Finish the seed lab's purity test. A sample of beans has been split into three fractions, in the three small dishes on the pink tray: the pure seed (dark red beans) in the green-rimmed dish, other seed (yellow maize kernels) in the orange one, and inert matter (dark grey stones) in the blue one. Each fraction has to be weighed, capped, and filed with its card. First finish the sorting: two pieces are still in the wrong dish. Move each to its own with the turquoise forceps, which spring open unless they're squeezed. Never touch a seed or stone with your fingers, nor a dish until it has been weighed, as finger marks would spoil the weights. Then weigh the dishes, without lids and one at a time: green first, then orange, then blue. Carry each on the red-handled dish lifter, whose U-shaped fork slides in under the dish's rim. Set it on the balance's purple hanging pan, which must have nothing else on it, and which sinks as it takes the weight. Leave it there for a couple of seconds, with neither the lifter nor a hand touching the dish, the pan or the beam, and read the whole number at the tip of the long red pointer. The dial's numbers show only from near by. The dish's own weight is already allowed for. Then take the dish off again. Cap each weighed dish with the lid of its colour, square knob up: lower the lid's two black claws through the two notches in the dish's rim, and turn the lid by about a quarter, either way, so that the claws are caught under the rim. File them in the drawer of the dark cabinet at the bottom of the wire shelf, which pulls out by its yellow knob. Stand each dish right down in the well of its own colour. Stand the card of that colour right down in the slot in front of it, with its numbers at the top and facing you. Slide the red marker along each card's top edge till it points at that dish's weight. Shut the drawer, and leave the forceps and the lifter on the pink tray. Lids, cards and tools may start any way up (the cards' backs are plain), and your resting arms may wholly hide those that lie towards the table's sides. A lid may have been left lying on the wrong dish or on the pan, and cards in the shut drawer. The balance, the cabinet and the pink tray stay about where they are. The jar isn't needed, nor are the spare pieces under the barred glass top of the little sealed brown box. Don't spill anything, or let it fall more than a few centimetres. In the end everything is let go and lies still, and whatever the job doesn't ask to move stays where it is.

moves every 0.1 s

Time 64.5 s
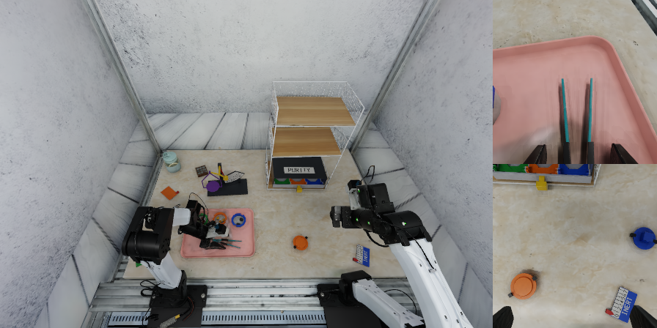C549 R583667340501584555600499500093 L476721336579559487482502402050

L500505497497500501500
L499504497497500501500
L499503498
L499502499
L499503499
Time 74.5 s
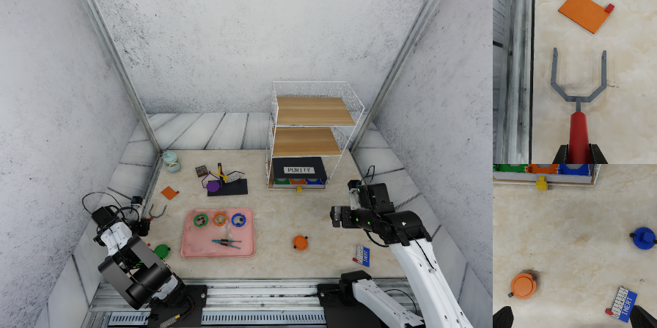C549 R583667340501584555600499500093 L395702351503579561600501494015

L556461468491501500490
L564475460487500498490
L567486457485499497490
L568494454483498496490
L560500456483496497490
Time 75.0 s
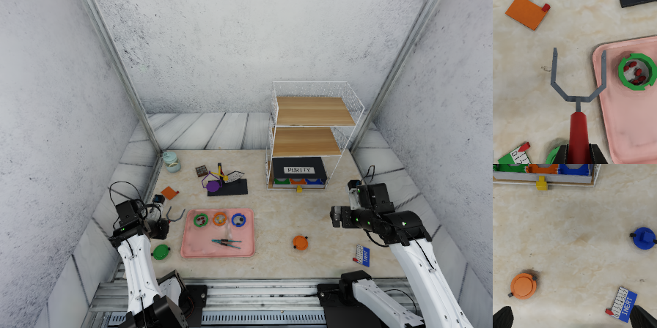C549 R583667340501584555600499500093 L421690340506585553599503485015

L552505458483493497490
L540508465485491498490
L532509470488490500490
L524519484491489501490
L520528496494488501490
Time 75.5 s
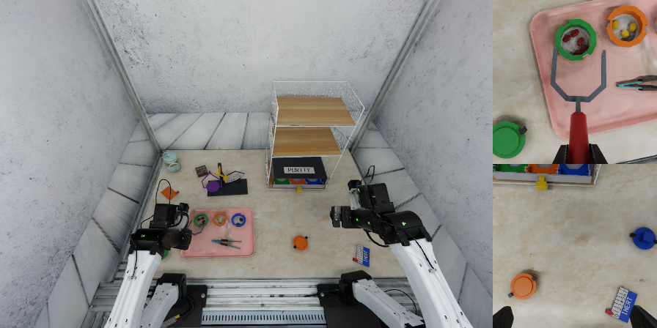C549 R583667340501584555600499500093 L442694329509592539598499480015

L507522503497488501490
L498509507501488501490
L493496510504490501490
L494494508504494501490
L496495505503496501490
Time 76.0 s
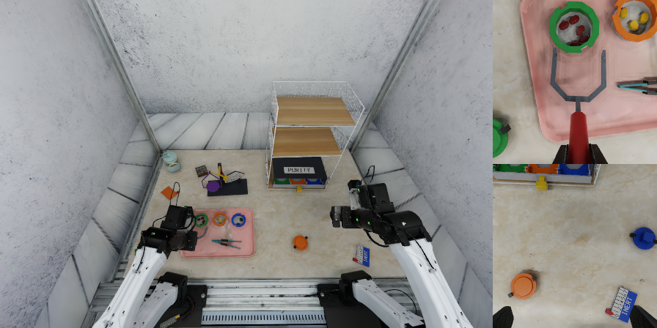C549 R583667340501584555600499500093 L443699329505593536599499488015

L496495505503497501490
L497495504503498501490
L498496503
L499496502
L500497502
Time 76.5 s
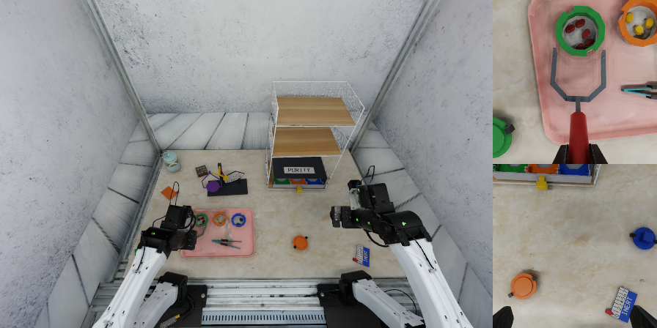C549 R583667340501584555600499500093 L442698330504593538599500490015

L500497501
L500497501
L500498501
hold
hold
hold
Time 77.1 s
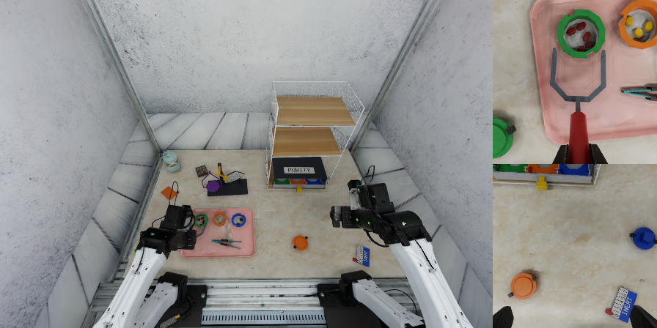C549 R583667340501584555600499500093 L442698330504592539600500490015

hold
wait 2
L500508500499501499490
L500517499499501498490
L501518505
L504519508497502498490
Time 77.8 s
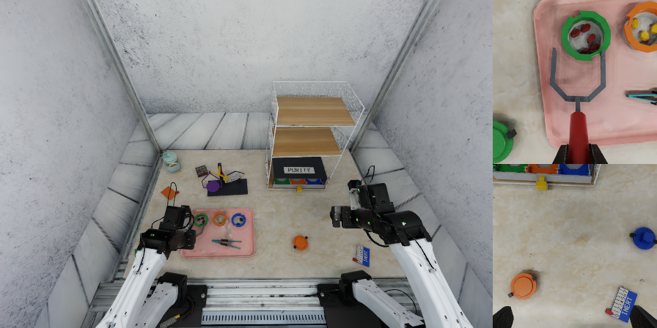C549 R583667340501584555600499500093 L441700332503592540600500492015

L506513514499502498490
L506513515
L503516508503502499490
L502519501508502498490
L501524495511501498490
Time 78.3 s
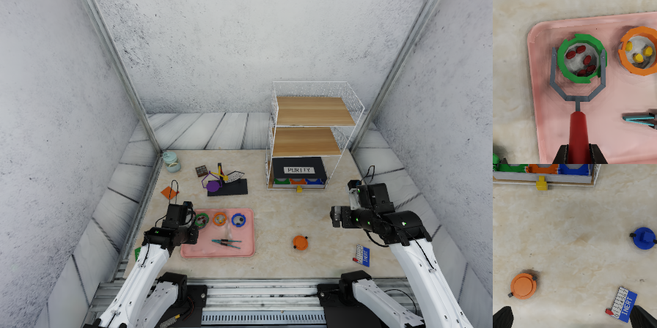C549 R583667340501584555600499500093 L443702338507588548600498491015

L500525492512501498490
L501524497511501499490
L502521501511501499490
L501517502507501499490
L500513503
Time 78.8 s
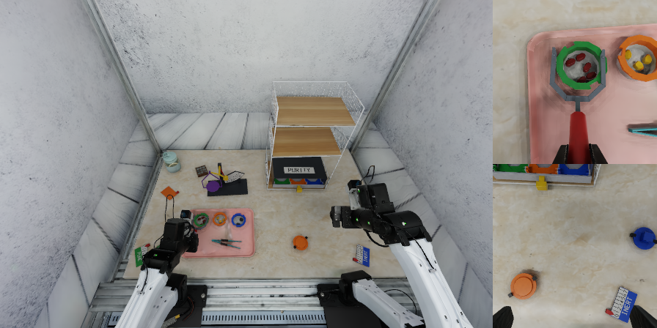C549 R583667340501584555600499500093 L443707338509577563599497490015

L501511505
L502511506
L503510507
L502510505
L502510501497501501490
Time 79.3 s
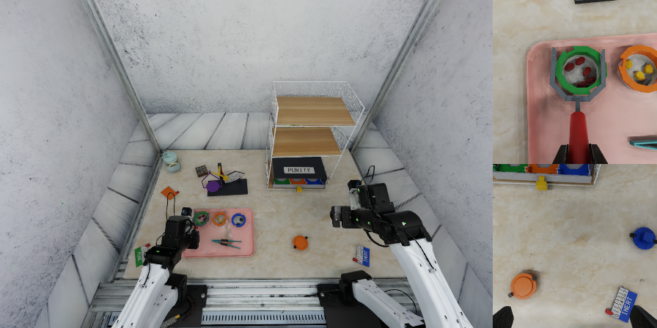C549 R583667340501584555600499500093 L443707341509576564599497490015

L501510498497501501490
L501510496497501501490
L500510496497500501490
L500510496497501501490
L500510496497500501490
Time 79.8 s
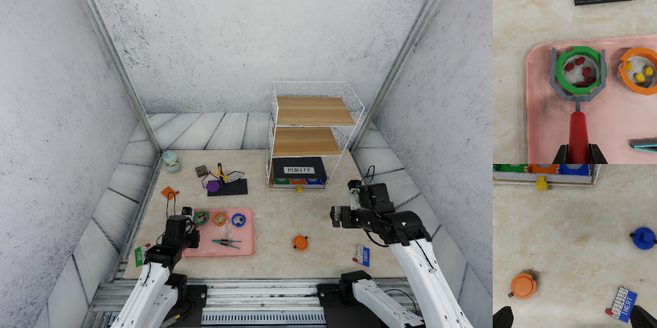C549 R583667340501584555600499500093 L443707342509576564599497490015

L500510496497500501490
L499509495497500501490
L499509494496500500490
L499509494496500500490
L499509493495500500490
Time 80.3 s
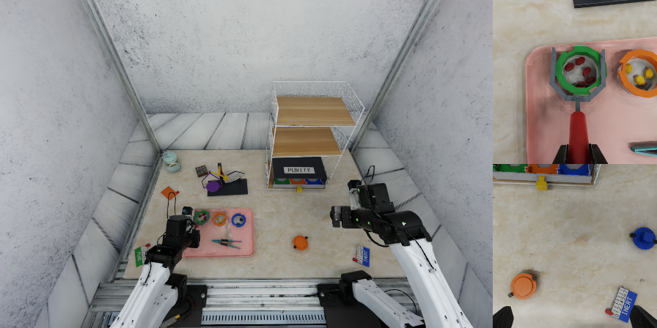C549 R583667340501584555600499500093 L444707343509575565599497490015

L500508493495501500490
L500508493495501500490
L500507494496501500490
L499507494496500501490
L499506494496500501490
